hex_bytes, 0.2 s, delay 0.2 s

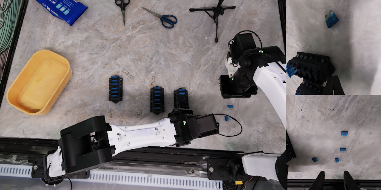R 268 738 240, 4 100 -2, 100 -4 0, 30. L 116 816 175, 14 89 44, -6 45 -89, 0. Camera 845, -3 95 31, 100 3 0

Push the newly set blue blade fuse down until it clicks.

800800800800800800AD47FD7FD807800800800FFF
